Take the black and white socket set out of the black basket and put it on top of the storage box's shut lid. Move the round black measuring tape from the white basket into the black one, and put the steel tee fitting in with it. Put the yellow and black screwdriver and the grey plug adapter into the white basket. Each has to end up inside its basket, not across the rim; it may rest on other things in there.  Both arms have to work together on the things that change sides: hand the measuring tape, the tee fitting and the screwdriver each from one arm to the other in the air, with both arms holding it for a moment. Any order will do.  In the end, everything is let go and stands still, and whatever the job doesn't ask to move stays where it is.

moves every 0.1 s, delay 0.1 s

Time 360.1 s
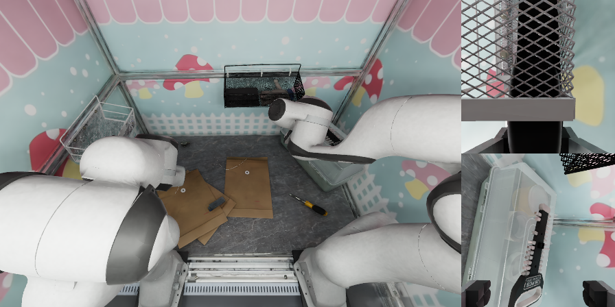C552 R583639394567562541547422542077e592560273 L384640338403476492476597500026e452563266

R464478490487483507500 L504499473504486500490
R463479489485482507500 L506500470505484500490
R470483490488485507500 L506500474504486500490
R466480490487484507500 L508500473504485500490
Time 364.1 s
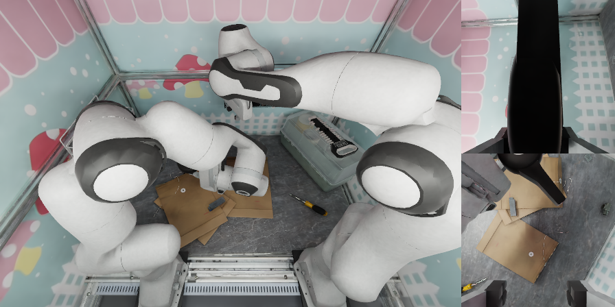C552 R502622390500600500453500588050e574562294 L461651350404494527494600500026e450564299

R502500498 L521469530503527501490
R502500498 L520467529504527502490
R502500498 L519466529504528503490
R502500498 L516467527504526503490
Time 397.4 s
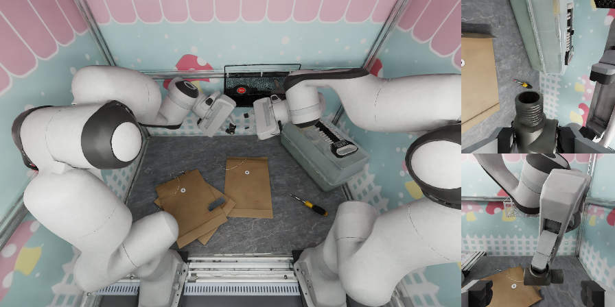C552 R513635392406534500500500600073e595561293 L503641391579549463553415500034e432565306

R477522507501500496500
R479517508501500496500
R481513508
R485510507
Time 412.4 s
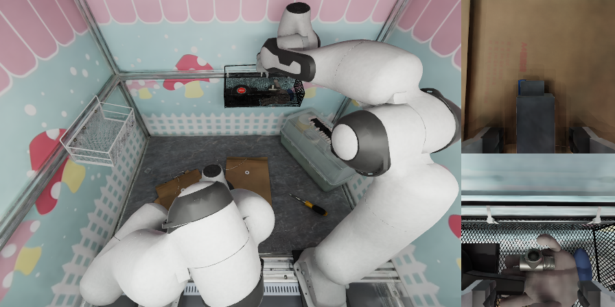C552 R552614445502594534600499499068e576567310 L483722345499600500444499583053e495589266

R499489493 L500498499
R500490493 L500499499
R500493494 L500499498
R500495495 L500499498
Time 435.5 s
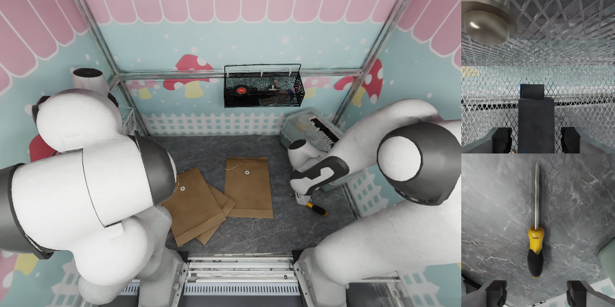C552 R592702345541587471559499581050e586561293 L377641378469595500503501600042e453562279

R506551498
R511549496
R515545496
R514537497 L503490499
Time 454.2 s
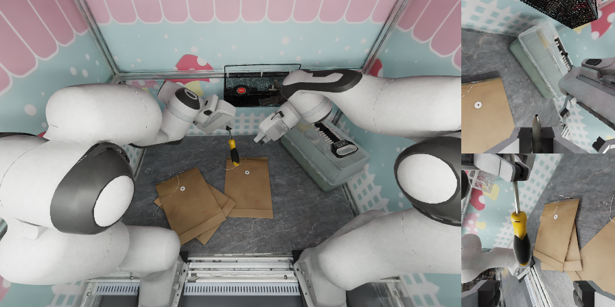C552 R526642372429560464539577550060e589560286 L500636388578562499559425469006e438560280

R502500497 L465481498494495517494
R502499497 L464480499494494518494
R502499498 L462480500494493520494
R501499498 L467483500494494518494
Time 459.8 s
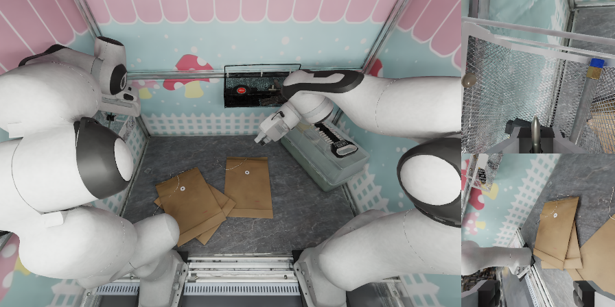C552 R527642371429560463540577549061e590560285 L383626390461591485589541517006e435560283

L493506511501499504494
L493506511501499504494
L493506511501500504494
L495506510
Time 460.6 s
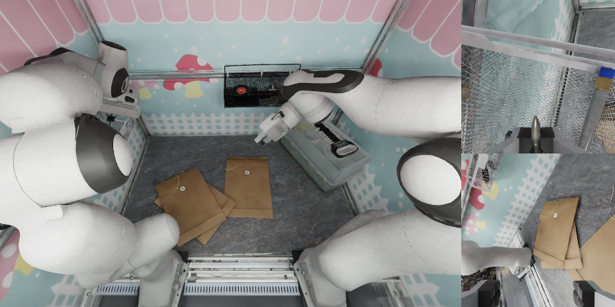C552 R527642371429560463540577549061e590560285 L381629392458590486588544518006e434560285

L501496501
L501497500
hold
hold
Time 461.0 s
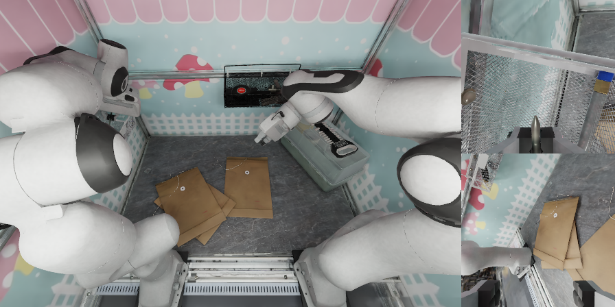C552 R527642371429560463540577549061e590560285 L381628393458590486588544518006e434560286

hold
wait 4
L501500499499500500525
L501500499499500500525
L501500500500500500522
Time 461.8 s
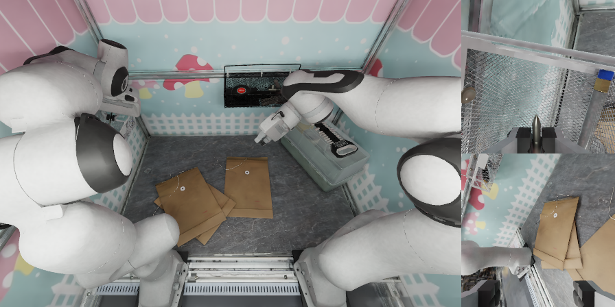C552 R527642371429560463540577549061e590560285 L381628392458590486588544518019e434560286

hold
hold
hold
hold
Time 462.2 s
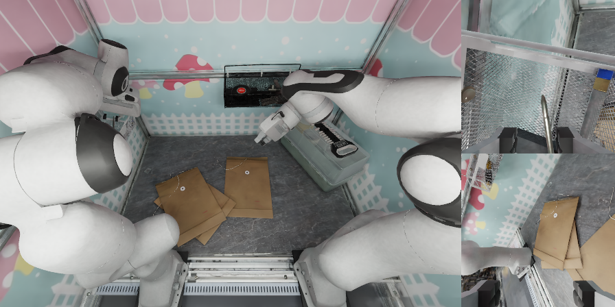C552 R527642371429560463540577549061e590560285 L381628392458590485588544518031e434560286

L504490502
L509481504
L515468502
L520459500
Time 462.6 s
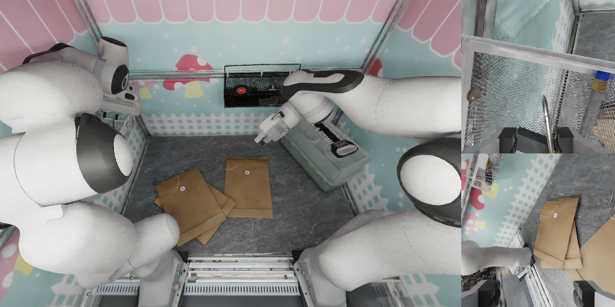C552 R527642371429560463540577549061e590560285 L382625393457589486588545518031e434560285

L524455482
L527453466
L528455451
L528456442501501497500
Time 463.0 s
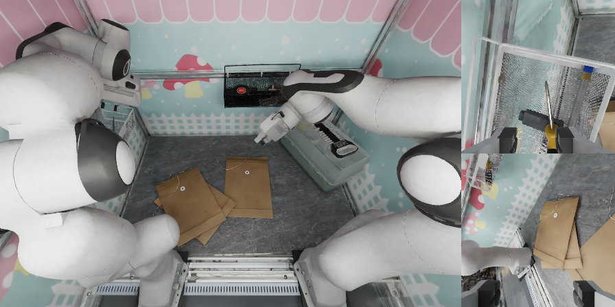C552 R527642371429560463540577549061e590560285 L388612390456588484586547519031e437560281

L525464445501502497500
L522474451501502497500
L516489466501502496500
L511500479501502496500
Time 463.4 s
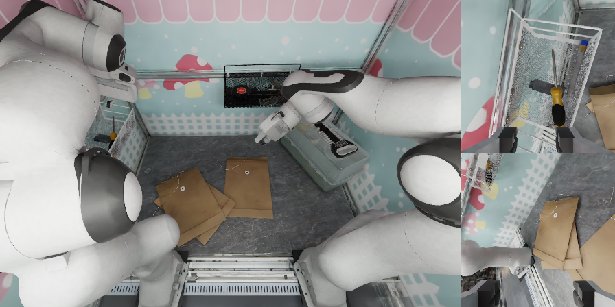C552 R527642371429560463540577549061e590560285 L393599377455588484586547520031e442560270

L507507488500502496500
L505509492500502496500
L505508494500502496500
L505506494500502496500
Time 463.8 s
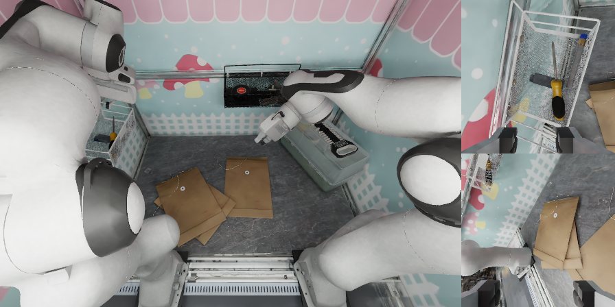C552 R527642371429560463540577549061e590560285 L394598374456588484586547520031e444561266

L503504495501502497500
L502502495
L501500497
hold
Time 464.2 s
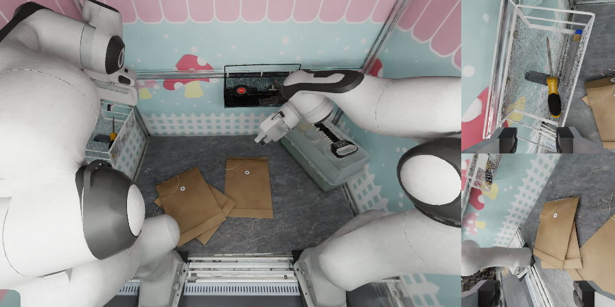C552 R527642371429560463540577549061e590560285 L395600373458590484588544518031e444561265

hold
hold
L499501502
L499501502
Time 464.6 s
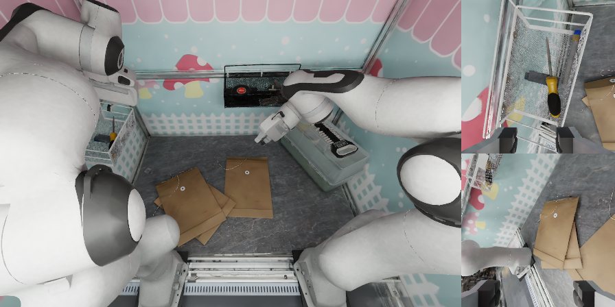C552 R527642371429560463540577549061e590560285 L396600372458590486588544518031e444561264

hold
hold
hold
hold
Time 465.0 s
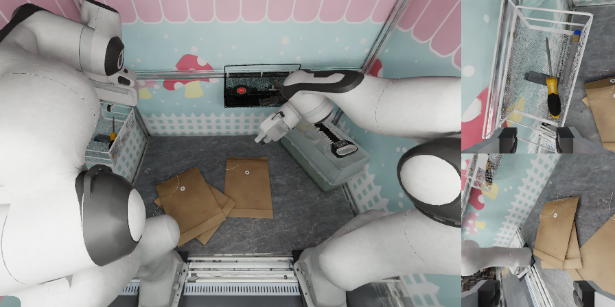C552 R527642371429560463540577549061e590560285 L396600372458590486588544518031e444561264

hold
hold
hold
hold
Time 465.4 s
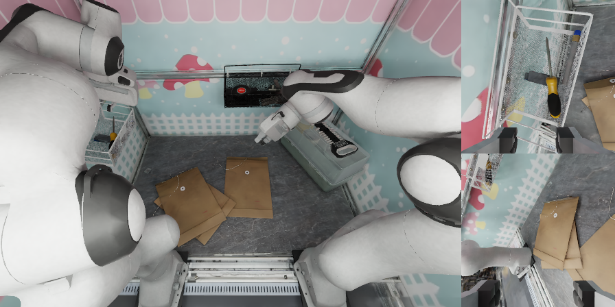C552 R527642371429560463540577549061e590560285 L396600372458590486588544518031e444561264

hold
hold
hold
hold
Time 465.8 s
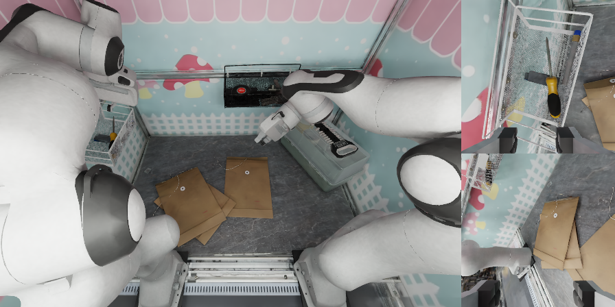C552 R527642371429560463540577549061e590560285 L396600372458590486588544518031e444561264

done
